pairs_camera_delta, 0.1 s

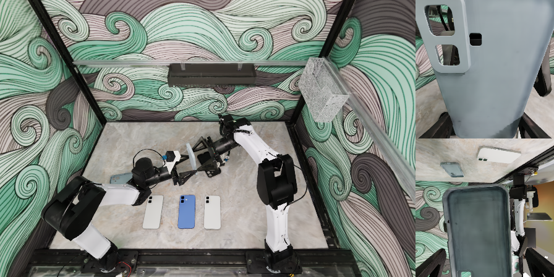R -43 82 794, -88 47 9, 31 70 -64, 92. L -69 105 820, 92 -29 27, 39 71 -59, 74. Camera 885, 0 -65 -76

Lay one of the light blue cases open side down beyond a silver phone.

R: position x=+34 y=-18 z=+1 rotation rx=+9.8 ry=+2.6 rz=+0.4 grip=+1 | L: position x=-23 y=+19 z=+5 rotation rx=-9.6 ry=-4.1 rz=+1.0 grip=-13
